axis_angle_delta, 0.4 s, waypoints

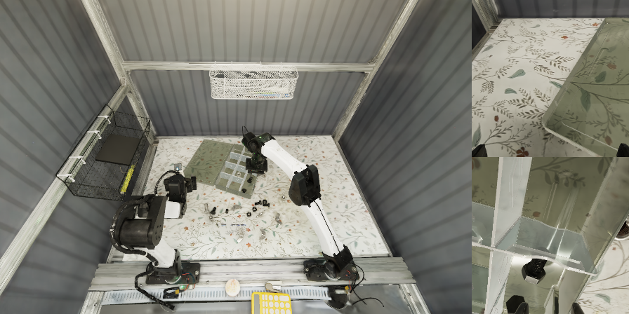R 417 -34 70, 0 7 -100, -8 -99 -7, 30. L 399 327 81, 89 19 -42, 16 -98 -9, 94. Camera -129 71 877, 63 -1 -77, -2 -100 0

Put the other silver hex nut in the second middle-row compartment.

right position: 0.8 -1.0 3.7; rotation: 0.27 -0.16 0.95 23.4; gripper: 3.4
left position: 0.0 0.0 0.0; rotation: -0.02 -0.92 0.40 0.1
